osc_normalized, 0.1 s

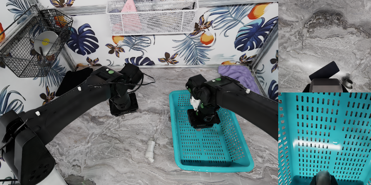R 292 -169 101, 1 0 -100, 13 -99 0, 16. L 325 122 153, 20 2 -98, 28 -96 4, 31. Camera 0 -4 692, 61 12 -78, 8 -99 -9

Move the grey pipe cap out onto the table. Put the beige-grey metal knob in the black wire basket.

[0.005, 0.019, 0.075, -0.002, 0.004, 0.000, 1.00, 0.009, 0.092, 0.102, 0.024, -0.072, -0.002, 1.00]
